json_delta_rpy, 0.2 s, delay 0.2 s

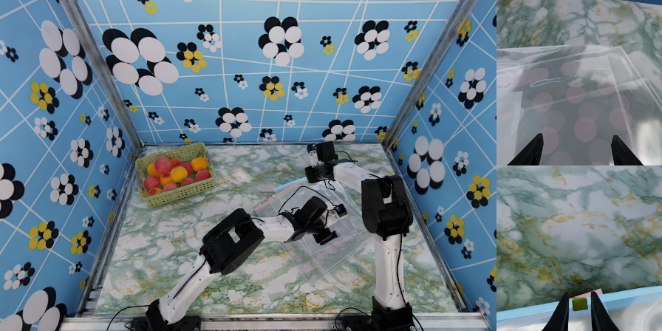R 554 -202 21, 54 10 -83, 25 -97 5, 20. L 314 -235 19, 23 -77 -59, -96 -28 -1, 66. Camera -108 61 884, 64 0 -77, -1 -100 -1

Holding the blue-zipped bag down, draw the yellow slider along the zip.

{"right": {"position": {"x": -0.2, "y": 0.7, "z": -0.1}, "grip": 0.05}, "left": {"position": {"x": 0.7, "y": -0.2, "z": 10.2}, "rotation": {"roll": -0.6, "pitch": -0.3, "yaw": -0.2}, "grip": 0.71}}
